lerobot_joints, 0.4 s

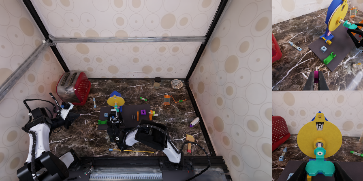R joints 72 122 57 65 68 0, 287 78 154, 100 7 -2, 7 -100 0, 45. L joints 36 60 43 -53 56 64, 241 310 197, 65 -56 -51, -63 -78 5, 9. Camera -127 -56 885, 64 -1 -77, -1 -100 0
{"right_j1.pos": 71.9, "right_j2.pos": 121.9, "right_j3.pos": 56.6, "right_j4.pos": 64.8, "right_j5.pos": 67.9, "right_j6.pos": 0.3, "right_grip.pos": 47, "left_j1.pos": 35.6, "left_j2.pos": 60.0, "left_j3.pos": 43.3, "left_j4.pos": -53.4, "left_j5.pos": 56.0, "left_j6.pos": 63.5, "left_grip.pos": 9}

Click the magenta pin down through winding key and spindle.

{"right_j1.pos": 71.9, "right_j2.pos": 122.0, "right_j3.pos": 56.7, "right_j4.pos": 64.8, "right_j5.pos": 67.9, "right_j6.pos": 0.3, "right_grip.pos": 35, "left_j1.pos": 35.8, "left_j2.pos": 60.4, "left_j3.pos": 43.4, "left_j4.pos": -54.6, "left_j5.pos": 60.2, "left_j6.pos": 68.7, "left_grip.pos": 0}
